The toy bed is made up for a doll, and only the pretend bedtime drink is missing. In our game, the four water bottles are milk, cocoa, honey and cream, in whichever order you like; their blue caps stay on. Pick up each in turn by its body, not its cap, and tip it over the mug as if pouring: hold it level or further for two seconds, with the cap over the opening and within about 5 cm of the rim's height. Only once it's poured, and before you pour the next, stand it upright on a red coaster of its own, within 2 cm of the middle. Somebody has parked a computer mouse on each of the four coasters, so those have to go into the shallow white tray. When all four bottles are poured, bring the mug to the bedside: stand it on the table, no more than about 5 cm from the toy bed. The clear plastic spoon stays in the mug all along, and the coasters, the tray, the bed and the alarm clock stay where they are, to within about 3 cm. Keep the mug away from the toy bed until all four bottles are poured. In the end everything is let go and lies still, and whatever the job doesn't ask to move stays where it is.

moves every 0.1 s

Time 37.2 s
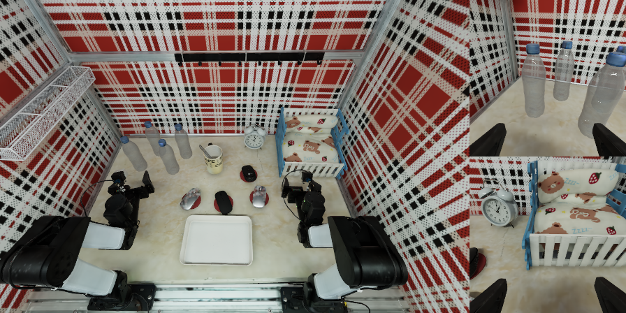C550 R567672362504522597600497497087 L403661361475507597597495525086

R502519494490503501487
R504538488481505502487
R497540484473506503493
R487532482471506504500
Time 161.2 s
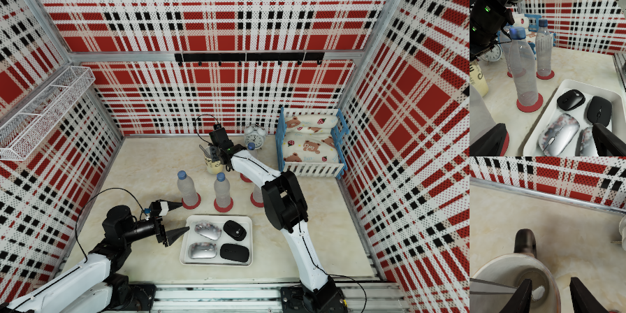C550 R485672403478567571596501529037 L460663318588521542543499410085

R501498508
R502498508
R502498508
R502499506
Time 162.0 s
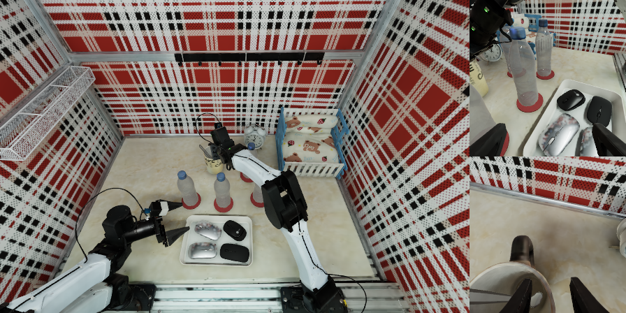C550 R485672405477565572596501529037 L460663318588521542543499410085

hold
hold
hold
R500501499500499500463
R500501499500500500463
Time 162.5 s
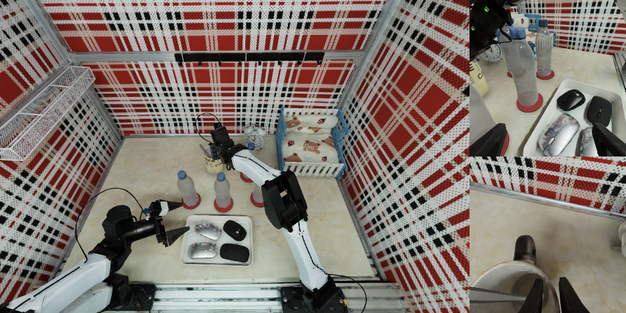C550 R485671405476565572595501530013 L460663318588521542543499410085

R501501499500500500486
R502501499500501500489
R502501499500501500489
R502501499500501500489
R504503496497501498490
R506505493495501497490
R510495489492502495490
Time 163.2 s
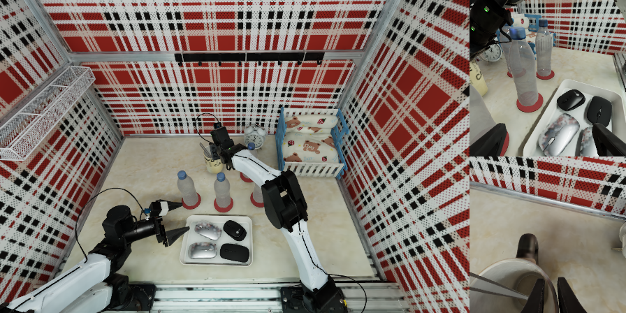C550 R485671405476565572595501531012 L460663318588521542543499410085

R514485485490503493490
R515464485491504493490
R514443490495504494490
R515422498502503499490
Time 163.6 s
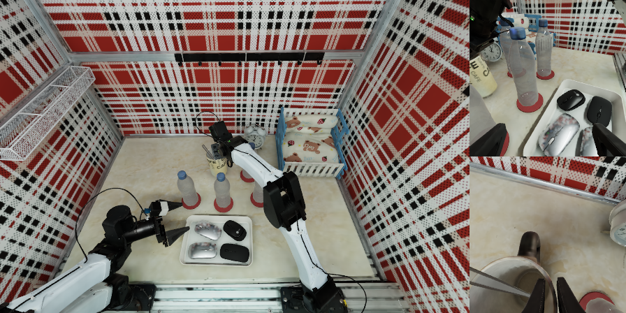C550 R489669400485577562596496528010 L460663318588521542543499410085

R515403505510502504490
R524394516517502509490
R533394526521502511490
R543408535522503512490
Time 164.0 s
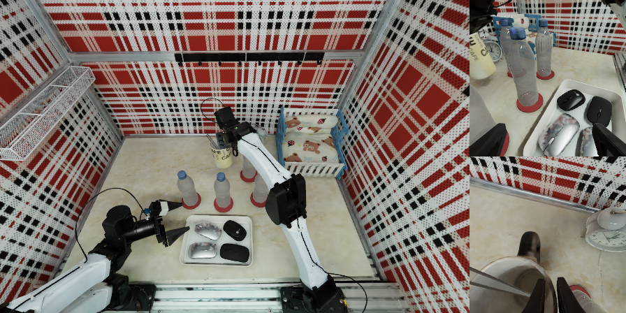C550 R497656404486575564597496526010 L460663318588521542543499410085

R549415539522503512490
R550421538521502511491
R547421535522500511491
R545425526520498510491
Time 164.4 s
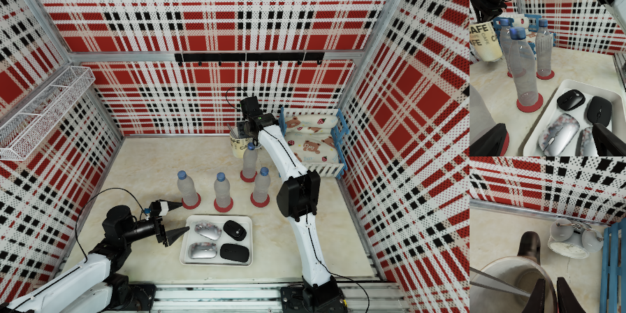C550 R518652414490574567598498518010 L460663318588521542543499410085

R545433518516497508491
R546426510517496507491
R548416506520496506491
R541404506527497504491
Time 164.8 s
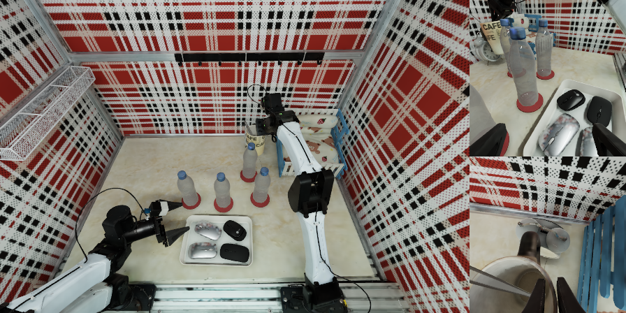C550 R537653417489575565599500517010 L460663318588521542543499410085

R534395506533498502491
R517407502534496502491
R500419501535493503491
R493441498531491505491
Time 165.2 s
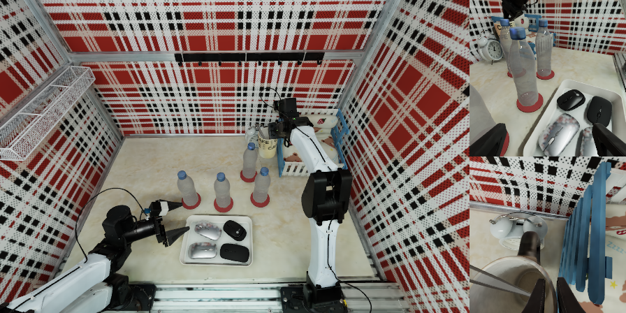C550 R548654414492573567599496516010 L460663318588521542543499410085

R489458499527489508491
R495467503524491509491
R500469506522493508491
R503456513523496507491
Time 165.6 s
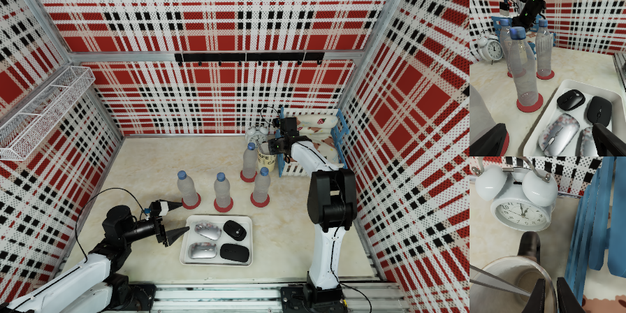C550 R548671407486575565598500521010 L460663318588521542543499410085

R500448516524497506491
R494452516521497504491
R493456514519497503491
R493460513517497503491
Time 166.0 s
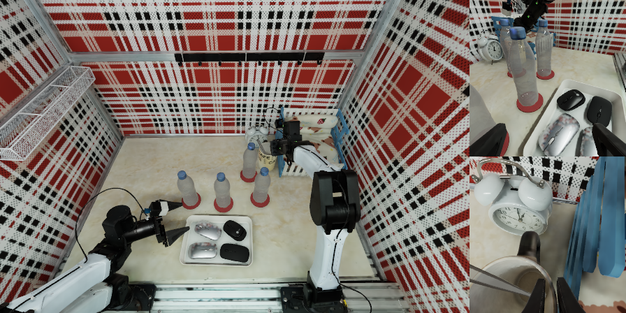C550 R549671408484570569598501522010 L460663318588521542543499410085

R493463512515497503491
R493466511514497503491
R494469510513497502491
R494472510512497502491
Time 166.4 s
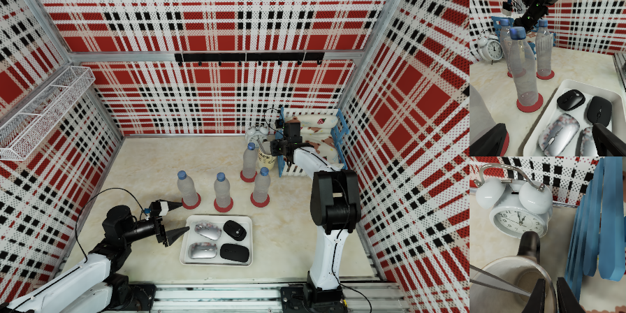C550 R549671409483568571598501522010 L460663318588521542543499410085

R494474509511498502491
R496479507509499501491
R498484506508500501491
R500491504505501500491
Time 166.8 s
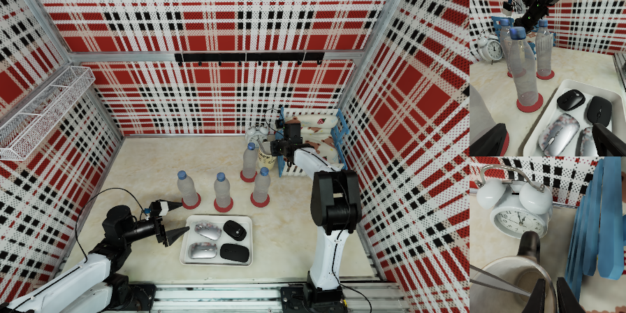C550 R549671408483567572598502522010 L460663318588521542543499410085

R501498501503502500491
R500498501
R500498501
R499498502
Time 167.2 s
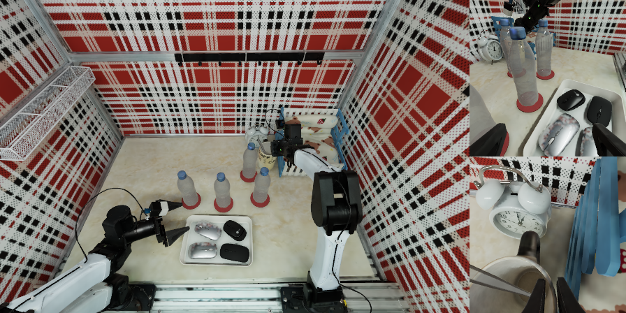C550 R549671408483567573598502521010 L460663318588521542543499410085

R499498502
R499497502
R499498502
R499498502
R499498502
R499498502502500499527
R499498502502500499527
R499498502502500499521
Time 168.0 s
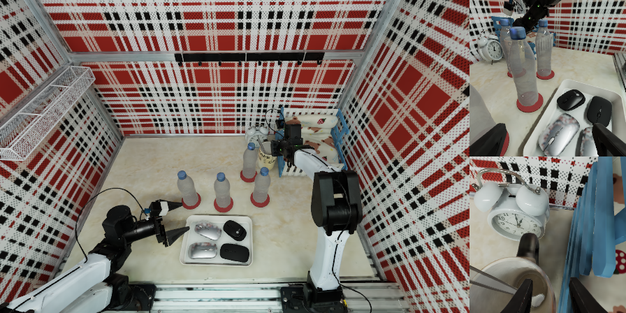C550 R550671409484565574598501520036 L460663318588521542543499410085

R498498500
R497499499
R497500498
R497500495498499500500
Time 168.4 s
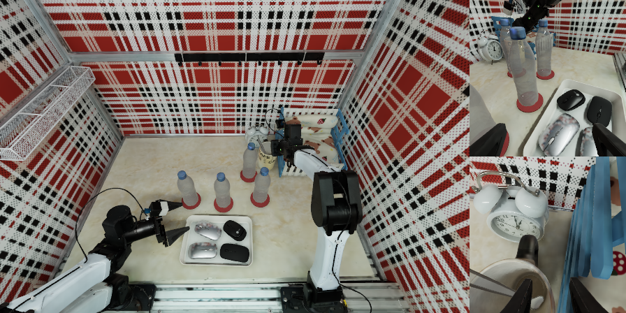C550 R550671409484565575598501520036 L460663318588521542543499410085

R498500492497499500500
R500493483495499500500
R502485474493499500500
R504464470497499500500
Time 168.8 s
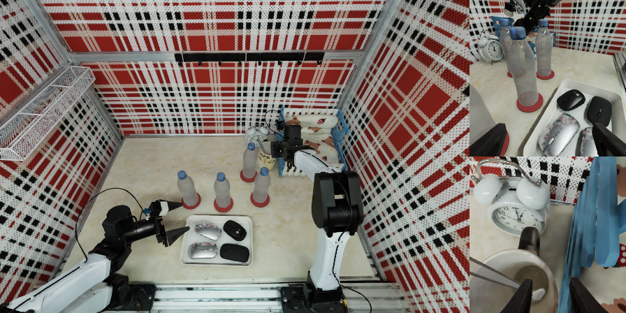C550 R550671406484568572598501520036 L460663318588521542543499410085

R506447468500500500500
R506445475503500500500
R506453482504500501500
R505475488
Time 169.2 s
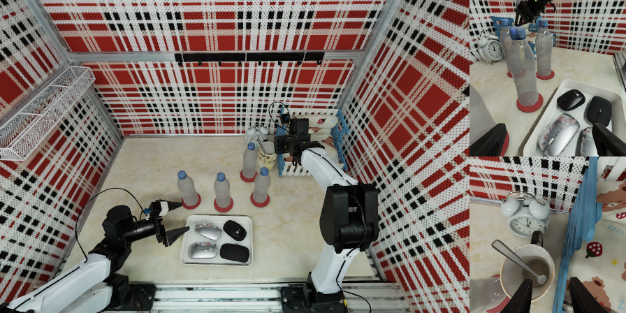C550 R550656400484564575598501520036 L460663318588521542543499410085

R503491491
R503497493
R503495494
R503495495
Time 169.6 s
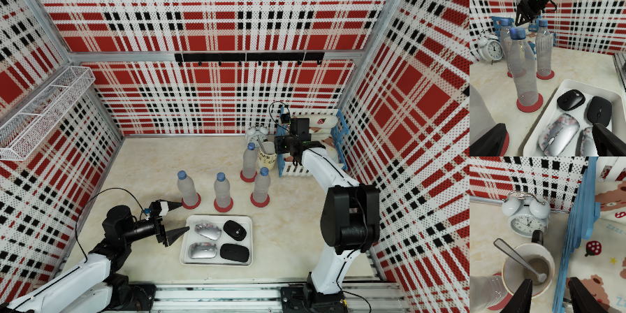C550 R550655399484565574598501520036 L460663318588521542543499410085

R503494495
R502494496
R502492497
R500492498
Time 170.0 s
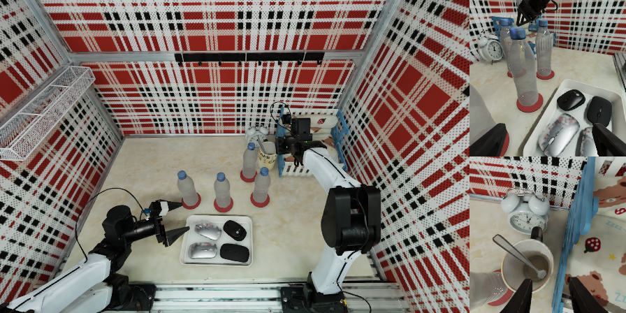C550 R551656398484566573598501520036 L460663318588521542543499410085

R500494500
R499497501
hold
hold
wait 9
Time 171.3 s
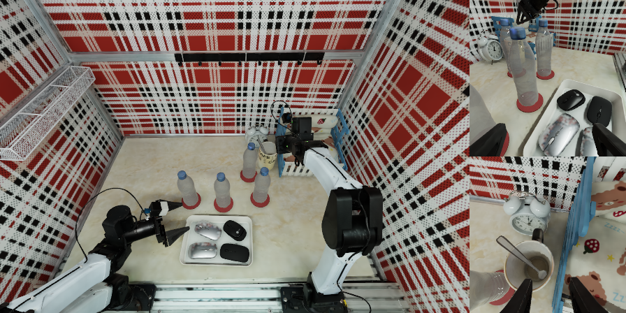C550 R551654398483565574598502521036 L460663318588521542543499410085

hold
hold
hold
hold
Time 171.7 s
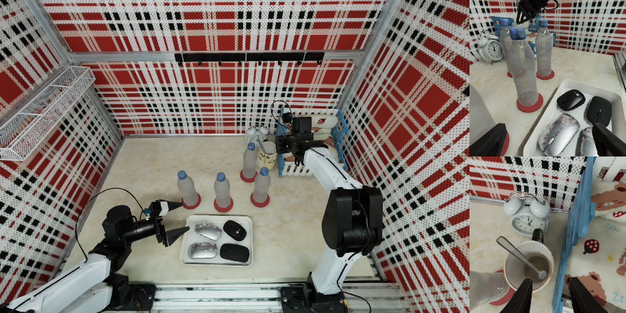C550 R551654398483565574598502521036 L460663318588521542543499410085

done
